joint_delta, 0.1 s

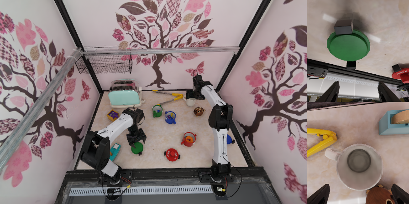R joints 6 135 128 -60 5 11, 545 -270 114, 39 -6 -92, -13 -99 1, 94. L joints -28 89 64 -77 18 -51, 167 161 106, -30 -18 -94, 44 -90 3, 58. Camera -139 68 879, 65 0 -76, -2 -100 -1

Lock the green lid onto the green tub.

R500500500500500500501 L506480483466503487501
